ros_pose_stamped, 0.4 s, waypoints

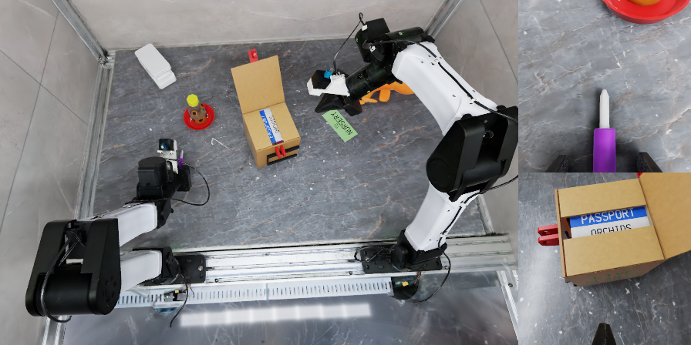R 367 -112 176, -7 67 -74, 99 11 0, 0. L 291 290 15, 70 -6 -71, -7 -100 1, 48. Camera -21 53 804, 34 0 -94, -5 -100 -2
right_pose: {position: {x: 0.3666, y: -0.1122, z: 0.1759}, orientation: {x: -0.623, y: -0.693, z: -0.243, w: 0.270}}
right_gripper: {position: 0.0000}
left_pose: {position: {x: 0.2907, y: 0.2897, z: 0.0148}, orientation: {x: 0.924, y: -0.031, z: 0.381, w: 0.018}}
left_gripper: {position: 0.0476}

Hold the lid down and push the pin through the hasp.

right_pose: {position: {x: 0.3661, y: -0.1117, z: 0.1753}, orientation: {x: -0.625, y: -0.692, z: -0.243, w: 0.269}}
left_pose: {position: {x: 0.2926, y: 0.2882, z: 0.0135}, orientation: {x: 0.925, y: -0.032, z: 0.380, w: 0.015}}
left_gripper: {position: 0.0483}
